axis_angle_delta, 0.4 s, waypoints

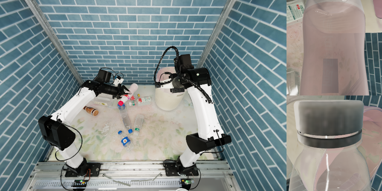R 385 -240 366, 63 1 -78, 77 11 63, 45. L 394 34 269, 20 -80 -56, -15 -59 79, 45. Camera -55 -60 797, 64 -1 -77, -1 -100 1

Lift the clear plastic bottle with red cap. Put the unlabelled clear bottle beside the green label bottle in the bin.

right position: 7.8 -2.7 1.4; rotation: 0.21 -0.97 -0.11 10.3; gripper: 2.7
left position: -4.5 -2.9 6.3; rotation: -0.98 0.02 -0.20 13.0; gripper: 2.7
